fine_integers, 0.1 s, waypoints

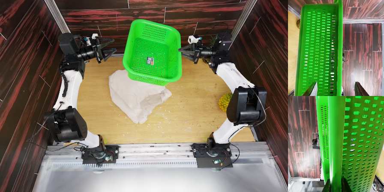R 396 -131 357, 14 99 -2, 0 -2 -100, 11. L 386 194 413, 42 -90 -3, 2 -2 100, 49. Camera -179 42 884, 52 2 -85, -1 -100 -3
39595,-13060,35689,-15881,1113,-1087,1136,38581,19352,41283,15674,3613,3293,4890

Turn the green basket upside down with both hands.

38603,-12550,35676,-15951,763,-395,0,38218,18980,41811,15644,3348,2960,4749
